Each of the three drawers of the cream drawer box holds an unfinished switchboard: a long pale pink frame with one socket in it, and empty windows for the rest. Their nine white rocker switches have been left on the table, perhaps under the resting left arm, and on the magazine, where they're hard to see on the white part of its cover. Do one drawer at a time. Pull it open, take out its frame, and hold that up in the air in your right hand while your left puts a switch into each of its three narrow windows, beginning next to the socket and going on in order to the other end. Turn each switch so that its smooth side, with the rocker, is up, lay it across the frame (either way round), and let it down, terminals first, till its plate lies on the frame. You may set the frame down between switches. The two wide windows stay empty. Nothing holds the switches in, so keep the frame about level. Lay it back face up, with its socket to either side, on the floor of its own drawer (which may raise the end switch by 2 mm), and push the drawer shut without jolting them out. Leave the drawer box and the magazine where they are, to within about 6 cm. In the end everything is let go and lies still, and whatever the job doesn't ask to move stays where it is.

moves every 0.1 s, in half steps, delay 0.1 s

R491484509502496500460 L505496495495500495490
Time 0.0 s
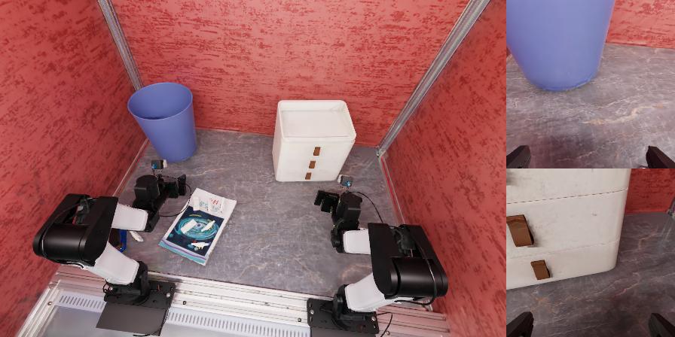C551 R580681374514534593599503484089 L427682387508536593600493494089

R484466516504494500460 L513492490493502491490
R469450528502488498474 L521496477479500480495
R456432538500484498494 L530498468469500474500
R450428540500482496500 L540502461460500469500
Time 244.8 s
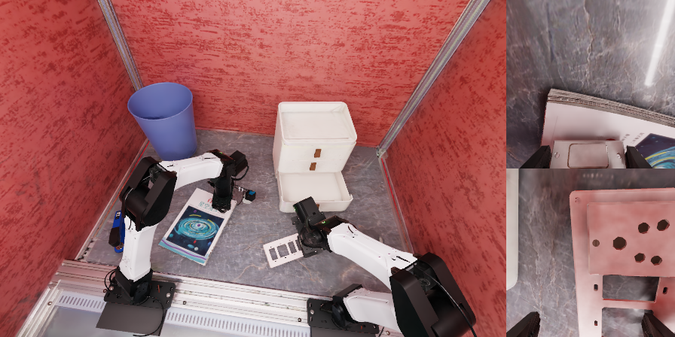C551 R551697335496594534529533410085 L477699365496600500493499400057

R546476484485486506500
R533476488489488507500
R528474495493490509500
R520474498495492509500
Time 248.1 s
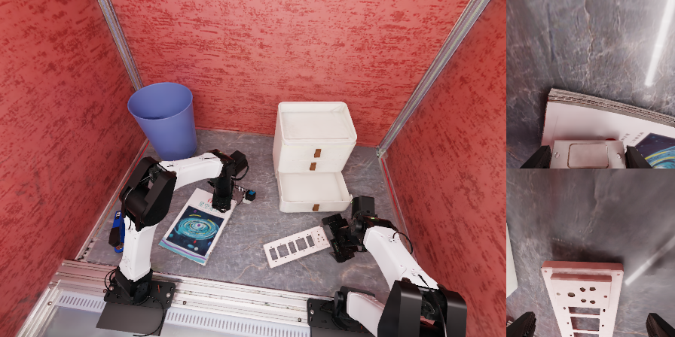C551 R568694331475593529530536411085 L477698365497600501493501400057

R489532507 L529424474523488477490
R489534507 L545434468529486470490
R489530507 L558444463528484464490
R491526509 L563446468529480460490
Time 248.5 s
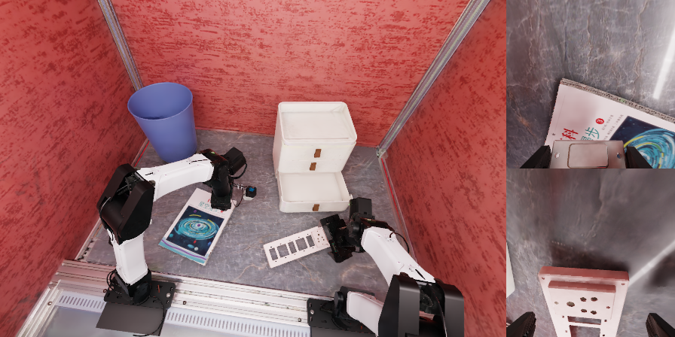C551 R567698332475592529531536412085 L481687359508599513498513401057

R491524507 L565440472529478454490
R493524505 L567434470526478449490
R494522501 L554446481521482459490
R494522501 L554444477517484458490
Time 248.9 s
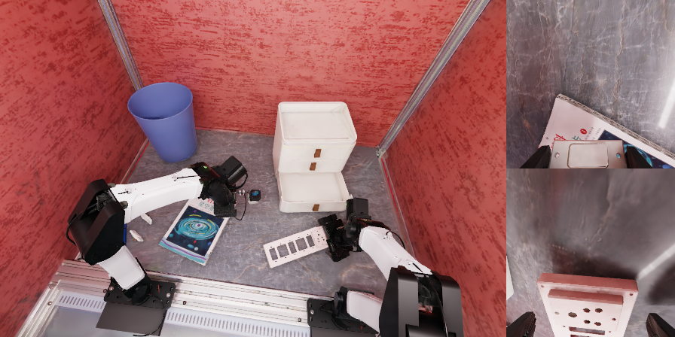C551 R566700333475592530531537413085 L488679352524594525509524403057

R494522501 L555442471515484454490
R494522499 L547450470513488458490
R496518497 L550440464513490456490
R496514497 L554436459510490452490
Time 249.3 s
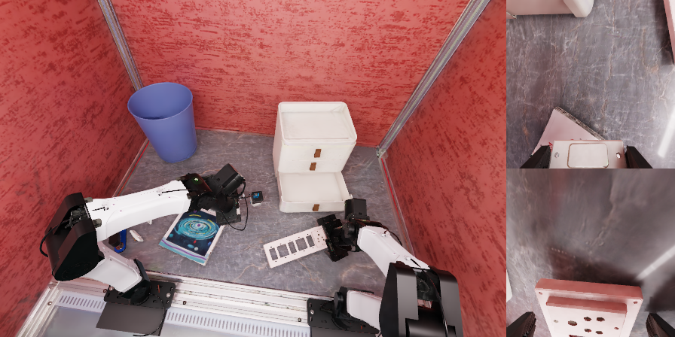C551 R566701334474592530531538413085 L493673346538587532518527405057

R497512494 L545450468507492461490
R497514494 L543450469507494461490
R497514494 L543448471505494459490
R497512494 L550444464504496453490
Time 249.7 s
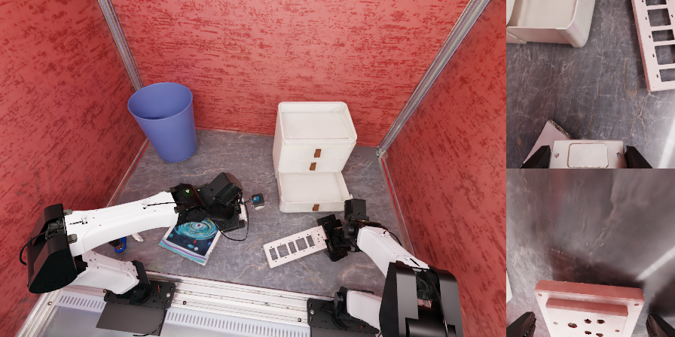C551 R566702333474592530531538413085 L497668339550580534524525406057

R498506498 L556434463504498449490
R500502500500502500469 L569422470503496443490
R500502498500500500469 L576414475503496437490
R500502498498500500482 L585412474502498435490
